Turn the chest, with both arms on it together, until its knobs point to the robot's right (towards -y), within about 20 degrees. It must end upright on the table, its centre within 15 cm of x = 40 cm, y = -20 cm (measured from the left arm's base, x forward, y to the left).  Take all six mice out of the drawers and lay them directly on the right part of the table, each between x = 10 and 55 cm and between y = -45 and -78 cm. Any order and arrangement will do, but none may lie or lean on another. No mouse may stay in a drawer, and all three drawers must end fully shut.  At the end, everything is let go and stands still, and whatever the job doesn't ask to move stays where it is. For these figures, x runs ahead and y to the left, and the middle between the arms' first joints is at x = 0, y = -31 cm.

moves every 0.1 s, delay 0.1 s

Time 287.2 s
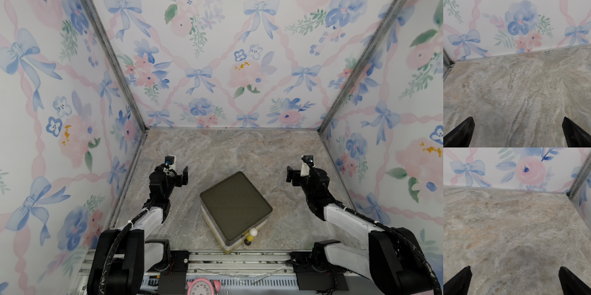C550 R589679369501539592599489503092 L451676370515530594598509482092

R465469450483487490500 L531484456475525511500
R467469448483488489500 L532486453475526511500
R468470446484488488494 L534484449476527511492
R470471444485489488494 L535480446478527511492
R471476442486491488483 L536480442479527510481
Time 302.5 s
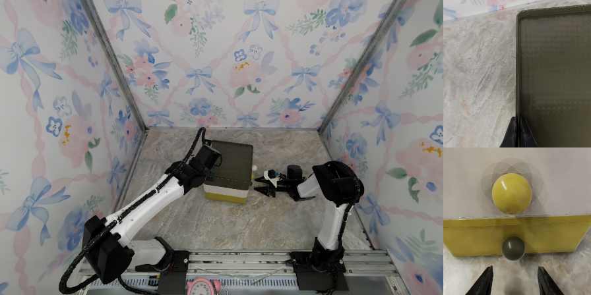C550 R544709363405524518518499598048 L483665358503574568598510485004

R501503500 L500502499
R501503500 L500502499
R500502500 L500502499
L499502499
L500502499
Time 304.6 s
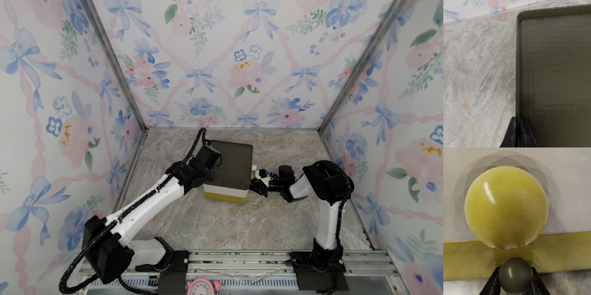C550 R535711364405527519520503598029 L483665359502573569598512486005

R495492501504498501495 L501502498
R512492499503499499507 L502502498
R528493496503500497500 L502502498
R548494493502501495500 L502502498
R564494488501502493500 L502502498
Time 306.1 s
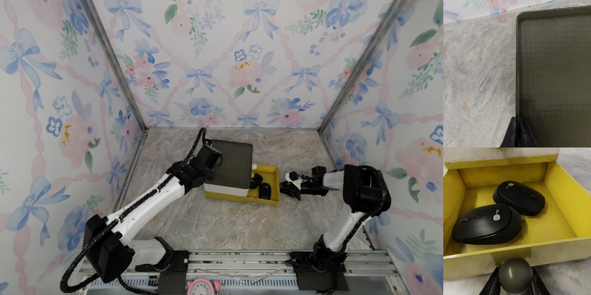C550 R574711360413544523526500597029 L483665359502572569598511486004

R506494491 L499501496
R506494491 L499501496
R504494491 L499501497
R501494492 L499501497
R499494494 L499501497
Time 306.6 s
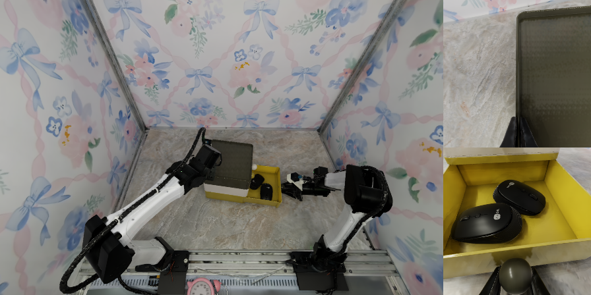C550 R576711359414545524526498597029 L483665359503573569599509486004

R498494495499500503500 L499501498
R497495497499500504500 L499501499
R497495498499501504500
R497496498499501504500
R497496499499501504500
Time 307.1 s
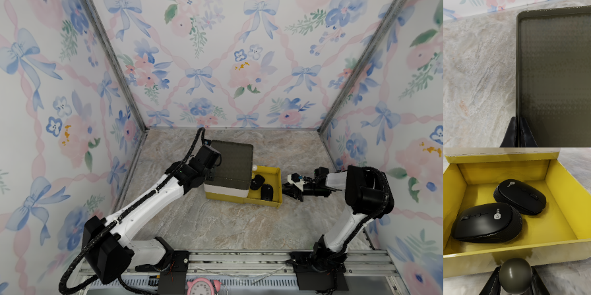C550 R577711358414546524526498597029 L483665358504573568599508485004

R497496500499500504500
R497496500499500503500
R497496500499500503500
R497496501499500503500
R498496501499500503500
R498496501499501503500
R499496501499501503500
R498496501499501503500
R498497501499500503500
R498497501
R499497501
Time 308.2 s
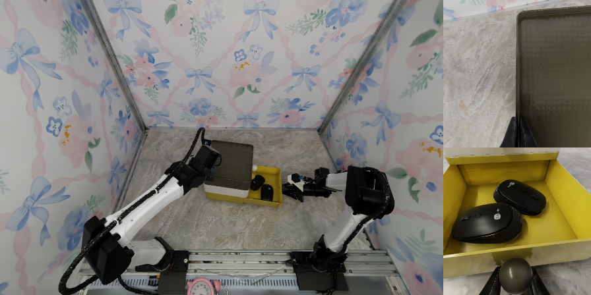C550 R576711357414545524526498597029 L483665358504573568599508485004

R499497501
hold
hold
hold
hold
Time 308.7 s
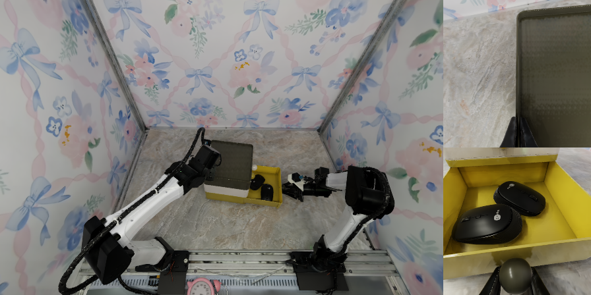C550 R576710358413544524526499597029 L483665358503573568599509486004

hold
hold
R500501499500500501517
R500501499500500500517
R503508499500500496510
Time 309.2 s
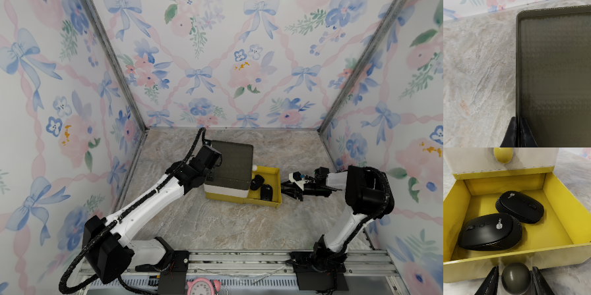C550 R574706358409535524526501597045 L483665358503573568598509485004

R505517499500500490500
R507519499500500488500
R507519499499500488500
R516507497497504487500
R524495495494508486500
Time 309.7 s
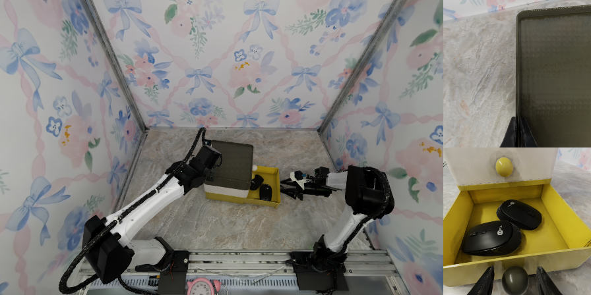C550 R575705358409535524526501596045 L483665358503573568598509485004

R523484495488516484500
R518480496483523483500
R512483496478528483500
R511487501476533483500
R508495504475536483505
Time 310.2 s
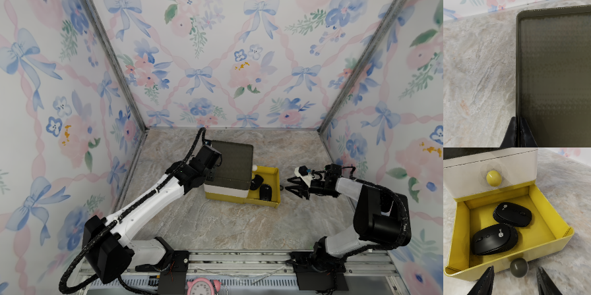C550 R578693356421549538547508588045 L483665358503573568598509485004

R505500504475538482504
R500507503475540482510
R498509504477542481508
R498511504478545481512
R500510505480547480508
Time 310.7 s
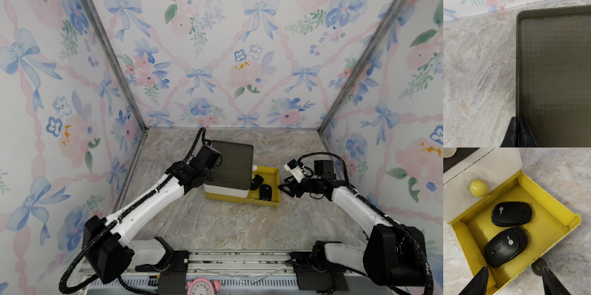C550 R568691352444572541574522564061 L483665358503573568598509485004

R503504508482548480511
R504496512486548479507
R504497514487548479509
R504501511488546478506
R508505511490542479500
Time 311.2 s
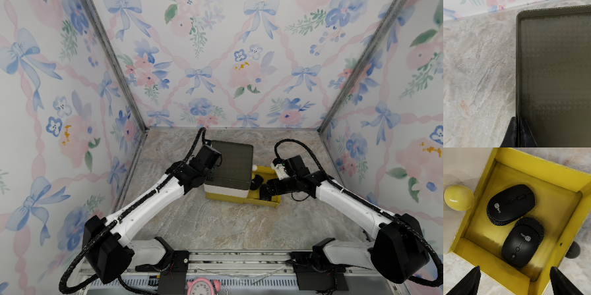C550 R557692349474591533595518523076 L483665358503573568598509485004

R511507512493538480500
R514505513497531483500
R514502513500525485500
R514497512504517488500
R514494513507511490500
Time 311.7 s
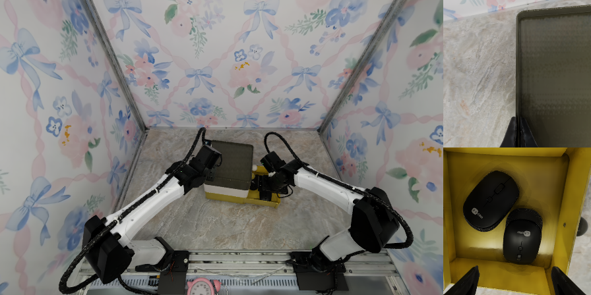C550 R555696349495597522599507491077 L483665358503573568598509485004

R514493514508507491500
R513493515508505491500
R512493515508504491500
R511492516509503491500
R510493515508502492500
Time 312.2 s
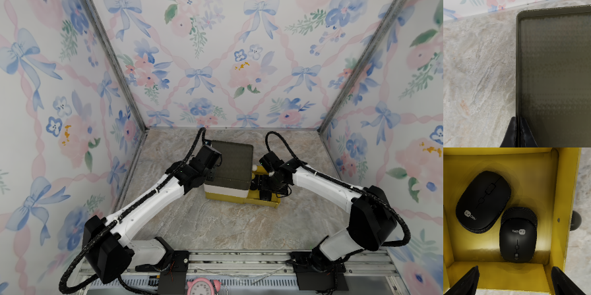C550 R556695350499597523599505486077 L483665358503573568598509485004

R510496512507502493500
R509498509505502494500
R506499507504501496500
R503499505503501497500
R501499503
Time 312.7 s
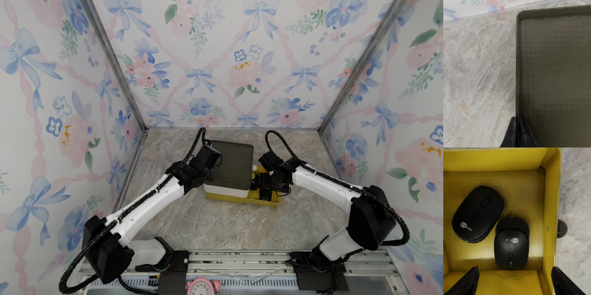C550 R559694352505596528599499485077 L483665358503573568598509485004

hold
hold
hold
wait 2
R497510499500500502500
R494521498
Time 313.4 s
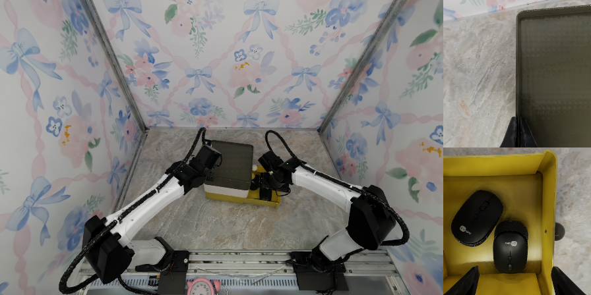C550 R559694353506595530599499484077 L483665358503573568598509485004

R493531497500500503500
R494537495
R496528496
R496522499
R497519499
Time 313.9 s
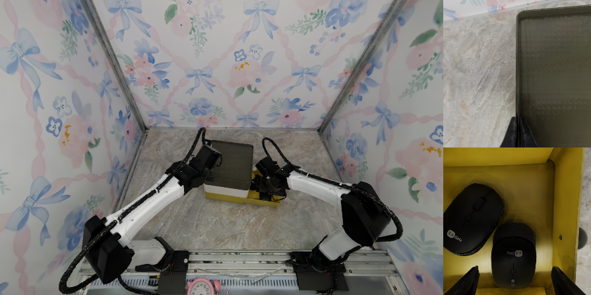C550 R557704353504595530599500484077 L483665358503573568598509485004

R498521497
R500519495
R500516495
R500514495
R501516495
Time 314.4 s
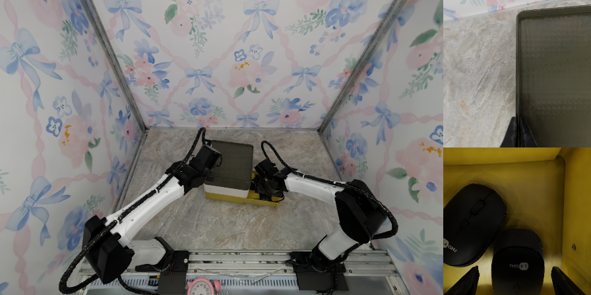C550 R556708354503595532599502484077 L483665358503573568598509485004

R502517493497500501500
R502517493497500501500
R502514493497500501500
R501511494
R501509494497500501500
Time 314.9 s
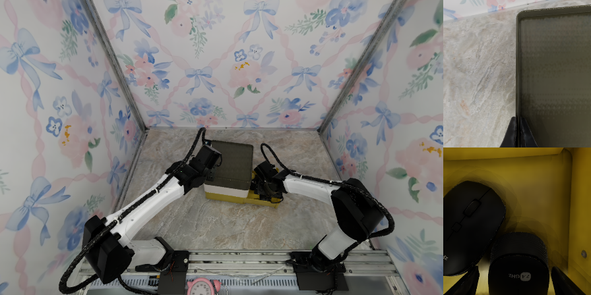C550 R556711354503595532599502484077 L483665358503573568598509485004

R502508493497500500500
R502508492497500500500
R502508492497500500500
R502507493497499500500
R501505495
